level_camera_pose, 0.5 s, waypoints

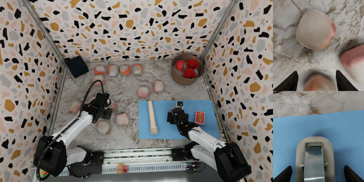R 275 949 346, 8 76 65, 99 -2 -10, 85. L -190 894 341, 8 93 35, 97 0 -23, 60. Camera 978, 1 87 49, 100 -1 0
R569737337508576565599498490085 L453723335508593535597500477060

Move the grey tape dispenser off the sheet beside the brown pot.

R568737338505575566600500493086 L452723335508593535597500477060
